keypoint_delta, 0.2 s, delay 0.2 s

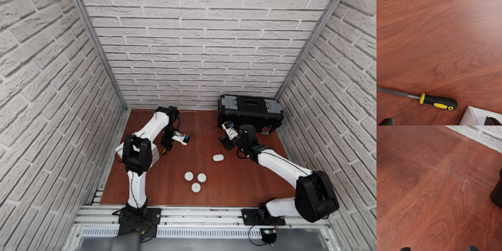R 214 715 497, -49 54 69, 80 -5 60, 43. L -87 765 478, 7 100 -7, -30 -5 -95, 72. Camera 877, 1 78 63, 100 -2 0

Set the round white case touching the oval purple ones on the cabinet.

R530506528490501488496505496 L538500459508504507500498509
